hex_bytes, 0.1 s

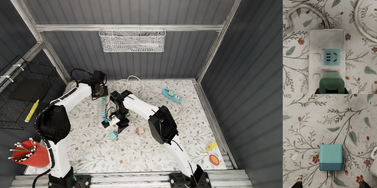R -156 712 316, -38 85 -38, -69 1 72, 68. L -278 676 554, -10 87 49, 98 0 19, 25. Camera 793, 0 77 63, 100 0 0

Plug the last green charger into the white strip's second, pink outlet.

8008008008008008004847E97F5813800800800E59
